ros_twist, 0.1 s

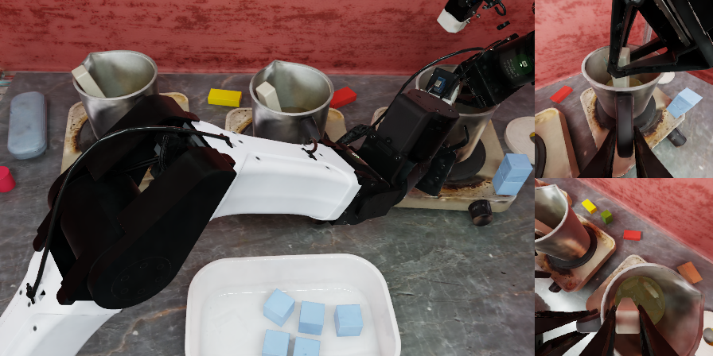R 475 -246 171, 48 42 -77, 65 -76 0, 23. L 414 -206 123, 75 -52 -40, -57 -82 0, 18. Camera -85 29 599, 67 -2 -74, 0 -100 2

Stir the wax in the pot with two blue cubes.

right_twist: {linear: {x: 0.106, y: -0.032, z: 0.008}, angular: {x: 0.01, y: -0.04, z: -0.01}}
right_gripper: {position: 0.000}
left_twist: {linear: {x: 0.000, y: 0.000, z: 0.000}, angular: {x: 0.00, y: 0.00, z: 0.00}}
left_gripper: {position: 0.000}
